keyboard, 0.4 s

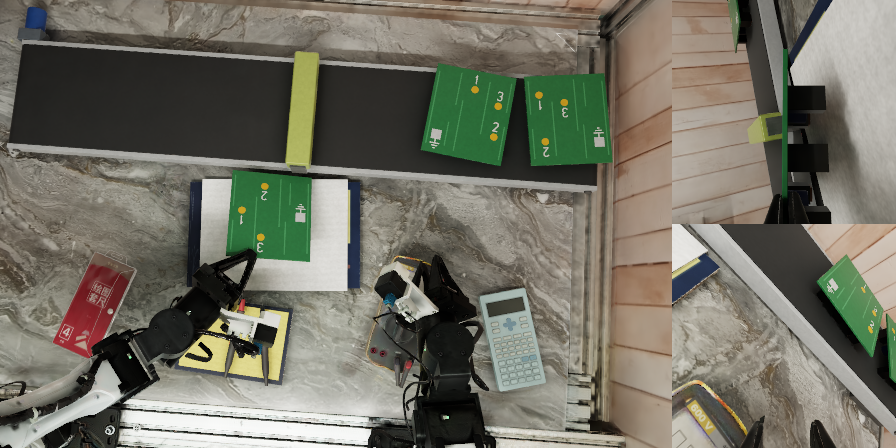R 134 879 33, 1 49 87, 71 -61 34, 26. L -145 883 47, 60 36 71, -22 93 -29, 3. Camera 981, -1 99 11, 100 1 0

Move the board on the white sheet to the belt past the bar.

R> d13 f6 w11 i1 q2 l2 L> a8 r41 s2 i4 l3 x3
